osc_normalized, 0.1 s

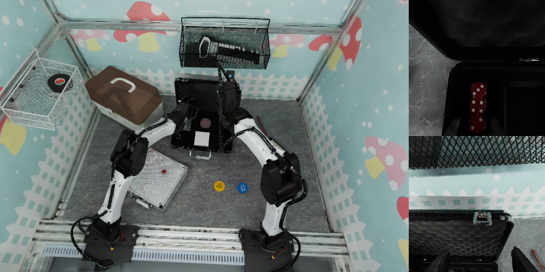R 538 -132 274, 93 -5 -37, -5 -100 0, 60. L 539 83 35, 62 9 -78, -2 -99 -13, 25. Camera -108 -49 945, 53 1 -85, 4 -100 2

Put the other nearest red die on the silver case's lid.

[0.000, 0.002, -0.001, -0.002, 0.002, 0.002, -0.21, 0.000, 0.000, 0.000, 0.000, 0.000, 0.000, 0.49]
